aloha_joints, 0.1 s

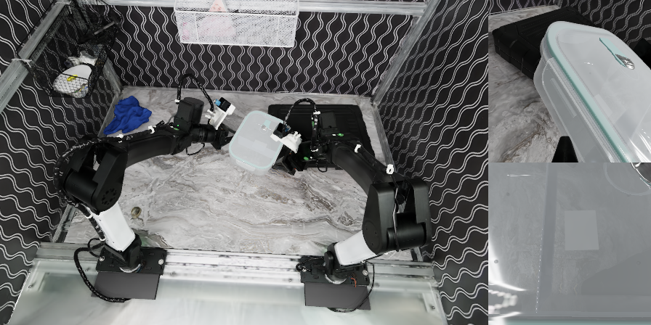R joints 12 85 57 -31 -37 -46, 322 -134 138, 27 67 -69, 93 -37 0, 79. L joints -26 100 62 4 38 -3, 380 10 160, 33 -83 -45, -77 -51 38, 0. Camera -159 -36 855, 53 2 -85, 5 -100 1
[-0.451, 1.754, 1.083, 0.074, 0.660, -0.044, 0.00, 0.208, 1.491, 0.988, -0.533, -0.645, -0.803, 0.86]

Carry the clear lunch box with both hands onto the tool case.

[-0.537, 1.877, 1.226, 0.095, 0.657, -0.098, 0.00, 0.088, 1.578, 1.123, -0.632, -0.788, -0.983, 0.86]
